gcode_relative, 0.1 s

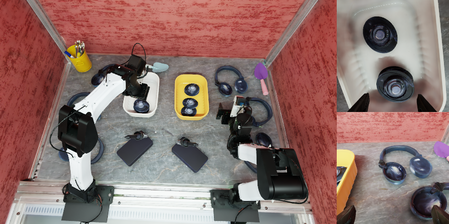R 394 -303 96, 94 -3 -34, -3 -100 1, 90. L 434 125 105, 25 -8 -97, -23 -97 3, 59. Camera -26 -18 901, 43 0 -90, 3 -100 1

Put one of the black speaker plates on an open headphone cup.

T2 G91 G1 X-3.7 Y-0.6 Z-7.8 A0.6 B0.9 C-2.7 S58.9
